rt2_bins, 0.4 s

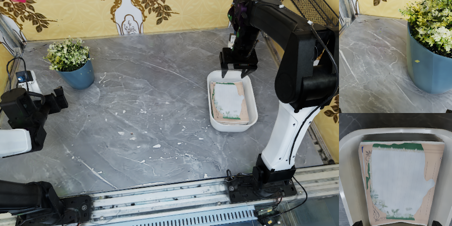R 355 -287 132, -2 0 -100, -14 -99 0, 63. L 365 349 113, 92 12 -37, 14 -99 1, 94. Camera -115 -13 702, 51 -6 -86, -12 -99 0

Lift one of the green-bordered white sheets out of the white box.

0 129 127 108 128 127 128 80 108 116 132 128 135 123 114
